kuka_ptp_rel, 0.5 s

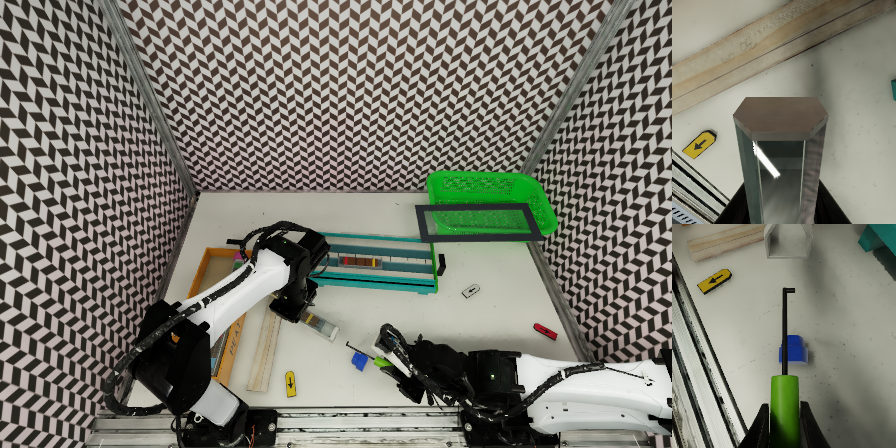R joints 75 56 29 -19 12 10, 103 -39 115, 35 60 -72, 87 -49 2, 17. L joints -33 87 68 -70 -2 -94, 223 168 127, 2 3 -100, 87 -50 1, 37. Camera -129 80 883, 63 -1 -77, -1 -100 1

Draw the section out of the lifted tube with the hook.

R: PTP_REL {A1 0.15, A2 0.21, A3 0.12, A4 0.09, A5 0.15, A6 -0.03}
R: GRIP(2.0)
L: GRIP(24.6)
